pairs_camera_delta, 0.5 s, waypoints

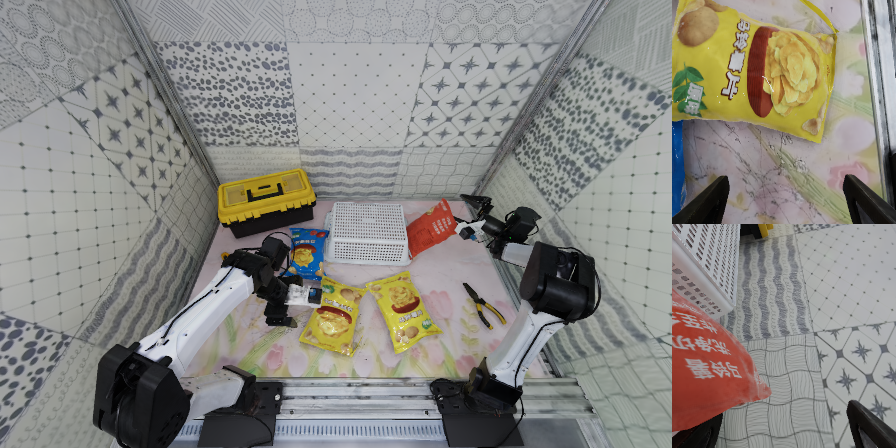R 421 -55 825, -70 -54 47, 9 -71 -70, 91. L -109 236 668, 39 63 67, -14 77 -63, 86. Camera 799, 0 -63 -78

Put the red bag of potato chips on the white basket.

R: position x=-4 y=-7 z=-15 rotation rx=+2.1 ry=+0.6 rz=-1.2 grip=+1 | L: position x=+0 y=+0 z=+0 rotation rx=-0.1 ry=+0.1 rz=+0.0 grip=+1
